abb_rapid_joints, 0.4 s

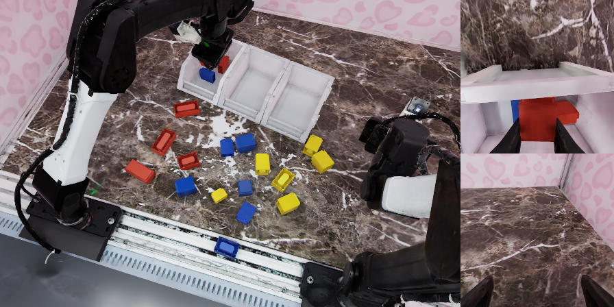R joints 1 89 18 47 18 1, 367 -350 84, 87 -30 -40, -28 -95 11, 91. L joints -25 136 119 -66 -10 -101, 458 126 61, 17 11 -98, 96 -22 15, 31. Camera -93 -75 714, 42 11 -90, 27 -96 1
T_ROB_R: MoveAbsJ [1.2,88.8,18.1,47.1,18.5,0.7], vmax, fine, tool0;
T_ROB_R: g_MoveTo 91.0;
T_ROB_L: MoveAbsJ [-24.8,135.7,119.0,-66.2,-9.7,-101.4], vmax, fine, tool0;
T_ROB_L: g_MoveTo 30.9;

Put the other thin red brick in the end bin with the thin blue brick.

T_ROB_L: MoveAbsJ [-24.7,135.6,118.0,-64.8,-9.3,-102.2], vmax, fine, tool0;
T_ROB_L: g_MoveTo 0.0;
